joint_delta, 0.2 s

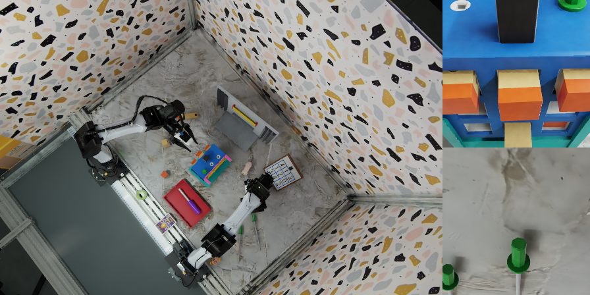R joints 8 125 103 -84 19 -50, 359 -313 77, -21 -36 -91, 87 -50 -1, 35. L joints -15 96 67 -26 57 48, 335 74 190, 10 -89 -43, -99 -12 1, 40. Camera 289 -169 1508, 10 12 -99, 76 -65 0

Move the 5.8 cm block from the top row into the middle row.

R500500500500500500501 L506482512478507503501
